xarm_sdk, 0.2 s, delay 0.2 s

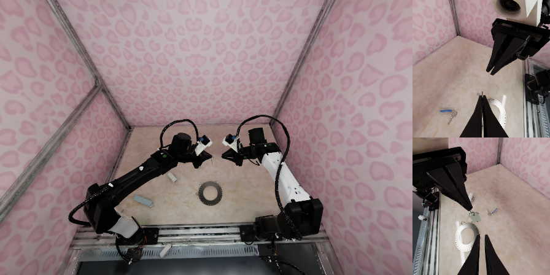R 301 -137 249, 22 82 -53, 93 -34 -13, 9. L 297 -60 254, 27 -82 -51, -91 -39 13, 2. Camera -101 -45 888, 63 0 -77, -2 -100 -1
right.set_servo_cartesian([301.1, -136.9, 249.0, -166.0, -56.7, 58.2])
right.set_gripper_position(80)
left.set_servo_cartesian([297.2, -60.2, 253.8, 165.6, -58.1, -54.8])
left.set_gripper_position(17)

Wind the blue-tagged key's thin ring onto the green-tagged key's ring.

right.set_servo_cartesian([322.1, -116.3, 188.4, -144.9, -45.4, 29.0])
right.set_gripper_position(74)
left.set_servo_cartesian([295.1, -37.5, 282.9, 178.6, -65.1, -72.6])
left.set_gripper_position(0)
